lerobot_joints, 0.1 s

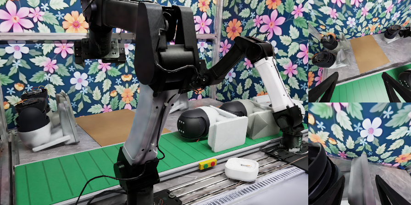R joints 7 121 76 26 7 -8, 599 -266 128, 94 -2 -34, 4 -98 18, 69. L joints 2 65 74 -46 16 11, 334 263 315, 78 -25 -58, -31 -95 0, 96. Camera -436 544 411, 81 -51 -27, -53 -85 1
{"right_j1.pos": 7.1, "right_j2.pos": 120.8, "right_j3.pos": 76.0, "right_j4.pos": 26.0, "right_j5.pos": 7.0, "right_j6.pos": -8.1, "right_grip.pos": 72, "left_j1.pos": 2.0, "left_j2.pos": 65.0, "left_j3.pos": 74.4, "left_j4.pos": -45.5, "left_j5.pos": 15.9, "left_j6.pos": 10.7, "left_grip.pos": 99}

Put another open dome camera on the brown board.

{"right_j1.pos": 7.1, "right_j2.pos": 120.8, "right_j3.pos": 76.0, "right_j4.pos": 26.0, "right_j5.pos": 7.0, "right_j6.pos": -8.1, "right_grip.pos": 68, "left_j1.pos": 2.0, "left_j2.pos": 65.0, "left_j3.pos": 74.4, "left_j4.pos": -45.5, "left_j5.pos": 15.9, "left_j6.pos": 10.7, "left_grip.pos": 100}
